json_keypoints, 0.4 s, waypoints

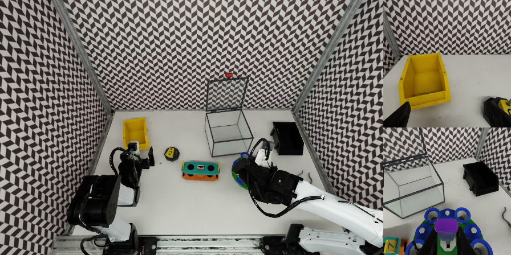R 260 -187 236, 85 -26 -45, -29 -96 2, 21. L 373 303 129, 99 -1 -16, -1 -100 1, 94. Camera -117 62 886, 63 1 -77, 0 -100 -1
{"right": {"points": [157.0, -155.2, 289.4, 265.5, -167.0, 235.3, 253.6, -206.6, 236.0]}, "left": {"points": [254.5, 305.2, 148.1, 372.2, 246.4, 129.4, 373.7, 360.5, 128.8]}}

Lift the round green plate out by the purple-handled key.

{"right": {"points": [147.9, -160.8, 247.5, 255.7, -185.2, 199.1, 247.7, -208.5, 199.3]}, "left": {"points": [254.5, 305.2, 148.1, 372.2, 246.4, 129.5, 373.8, 360.6, 128.9]}}
